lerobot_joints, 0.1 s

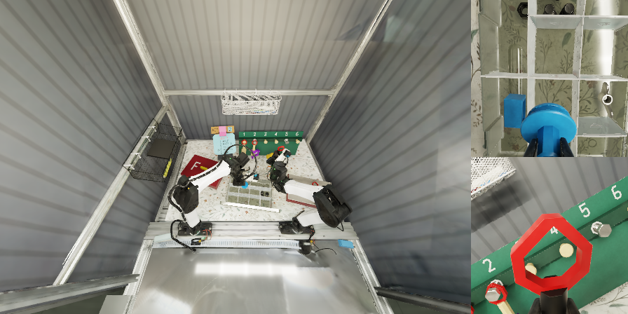R joints 30 81 34 48 45 25, 392 -212 236, 97 -25 0, -23 -87 -43, 16. L joints -46 100 85 -62 14 50, 230 8 138, -2 -33 -94, -99 14 -2, 16. Camera -147 49 897, 61 1 -79, -1 -100 -2
{"right_j1.pos": 29.8, "right_j2.pos": 81.3, "right_j3.pos": 34.3, "right_j4.pos": 47.8, "right_j5.pos": 44.8, "right_j6.pos": 24.8, "right_grip.pos": 17, "left_j1.pos": -45.9, "left_j2.pos": 99.9, "left_j3.pos": 85.5, "left_j4.pos": -62.0, "left_j5.pos": 14.0, "left_j6.pos": 50.3, "left_grip.pos": 17}

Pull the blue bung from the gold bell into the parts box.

{"right_j1.pos": 29.8, "right_j2.pos": 80.6, "right_j3.pos": 34.0, "right_j4.pos": 50.0, "right_j5.pos": 41.8, "right_j6.pos": 63.0, "right_grip.pos": 0, "left_j1.pos": -45.3, "left_j2.pos": 100.9, "left_j3.pos": 86.6, "left_j4.pos": -64.6, "left_j5.pos": 15.8, "left_j6.pos": 51.6, "left_grip.pos": 0}
